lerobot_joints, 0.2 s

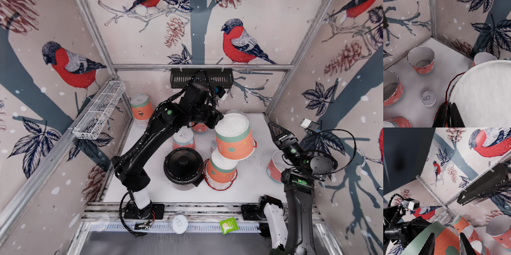R joints -21 32 38 25 -50 72, 220 -253 438, 79 52 34, 58 -43 -69, 27. L joints -49 100 131 -62 11 -2, 275 -61 430, 43 -75 -50, -82 -56 12, 4. Camera -152 55 849, 66 1 -75, 1 -100 0
{"right_j1.pos": -21.2, "right_j2.pos": 31.6, "right_j3.pos": 38.4, "right_j4.pos": 24.9, "right_j5.pos": -49.7, "right_j6.pos": 72.4, "right_grip.pos": 30, "left_j1.pos": -49.1, "left_j2.pos": 100.5, "left_j3.pos": 131.0, "left_j4.pos": -61.6, "left_j5.pos": 10.6, "left_j6.pos": -2.4, "left_grip.pos": 5}

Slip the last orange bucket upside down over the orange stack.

{"right_j1.pos": -21.2, "right_j2.pos": 31.6, "right_j3.pos": 38.4, "right_j4.pos": 24.9, "right_j5.pos": -49.7, "right_j6.pos": 72.4, "right_grip.pos": 29, "left_j1.pos": -55.9, "left_j2.pos": 104.6, "left_j3.pos": 135.2, "left_j4.pos": -71.4, "left_j5.pos": -0.9, "left_j6.pos": 7.6, "left_grip.pos": 2}
